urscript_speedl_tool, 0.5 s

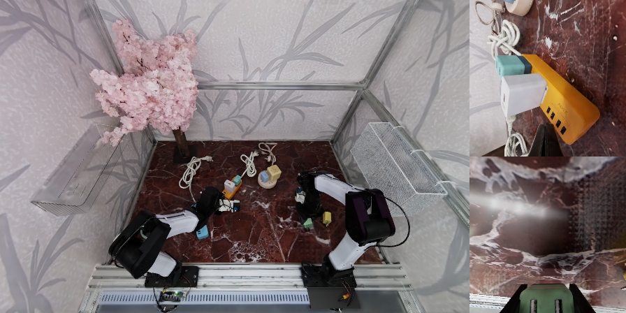R 326 850 333, 3 95 -31, 98 3 18, 41. L -54 825 443, 36 59 72, -6 78 -62, 0. Camera 890, 0 77 64, 100 0 0

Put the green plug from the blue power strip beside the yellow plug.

speedl(in_tool([-0.008, 0.000, 0.027, 0.00, -0.07, 0.01]), a=5) # right
rq_move(255) # right
speedl(in_tool([0.001, 0.002, -0.001, 0.00, 0.00, 0.00]), a=5) # left
rq_move(255) # left
